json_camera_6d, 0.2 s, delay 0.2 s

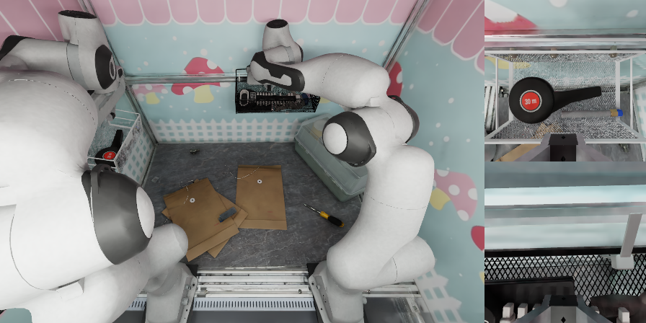R 123 -335 915, 3 43 90, 100 2 -4, 0. L -430 -150 654, -23 62 75, 1 -77 64, 0. Camera 887, -1 -63 -78
{"right": {"position": [0.123, -0.335, 0.915], "rotation": [0.033, -0.904, 0.427, 0.999, 0.018, -0.040], "gripper": 0.000}, "left": {"position": [-0.430, -0.150, 0.654], "rotation": [-0.972, -0.161, -0.169, 0.015, -0.766, 0.643], "gripper": 0.000}}

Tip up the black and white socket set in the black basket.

{"right": {"position": [0.123, -0.333, 0.933], "rotation": [0.043, -0.911, 0.411, 0.998, 0.025, -0.049], "gripper": 0.000}, "left": {"position": [-0.430, -0.150, 0.655], "rotation": [-0.972, -0.162, -0.169, 0.016, -0.766, 0.642], "gripper": 0.000}}
